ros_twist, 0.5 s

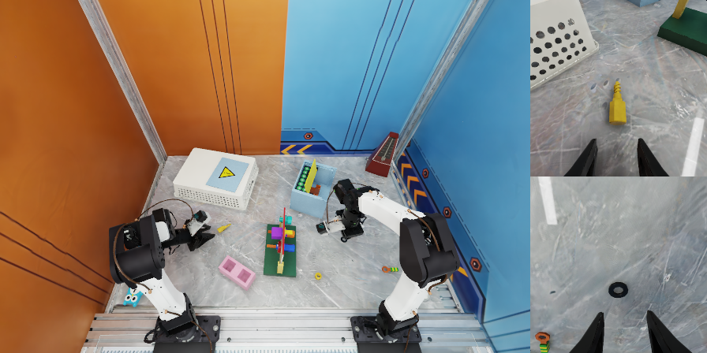R 307 -238 56, 4 -9 -100, 98 17 3, 42. L 317 282 32, 43 -72 -55, -85 -53 2, 39. Camera -127 61 900, 64 0 -77, 0 -100 0

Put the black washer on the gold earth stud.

right_twist: {linear: {x: -0.001, y: -0.002, z: 0.000}, angular: {x: 0.00, y: 0.00, z: -0.01}}
right_gripper: {position: 0.043}
left_twist: {linear: {x: 0.000, y: 0.000, z: 0.000}, angular: {x: 0.00, y: 0.00, z: 0.00}}
left_gripper: {position: 0.039}
